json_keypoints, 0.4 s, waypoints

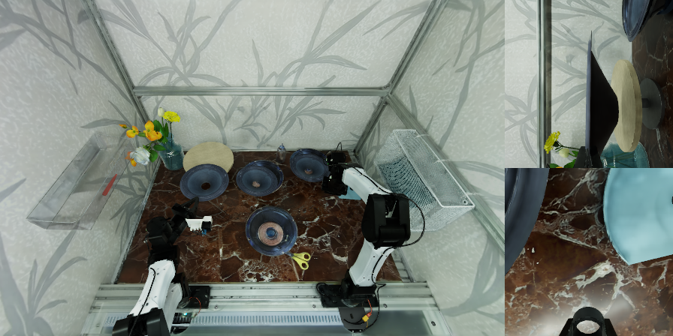R 408 -325 81, 25 -19 -95, -33 -94 10, 22. L 295 264 196, 91 -42 -6, -5 2 -100, 2. Camera -116 47 890, 64 0 -77, 0 -100 0
{"right": {"points": [377.7, -302.4, 194.6, 414.8, -304.9, 78.6, 401.0, -344.8, 82.8]}, "left": {"points": [185.9, 313.7, 202.4, 294.2, 263.9, 184.7, 295.3, 263.4, 206.6]}}

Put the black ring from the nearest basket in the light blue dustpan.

{"right": {"points": [445.3, -369.9, 169.9, 493.8, -396.8, 61.8, 469.9, -426.1, 65.1]}, "left": {"points": [186.0, 313.8, 202.3, 294.3, 263.9, 185.6, 295.3, 263.4, 205.6]}}
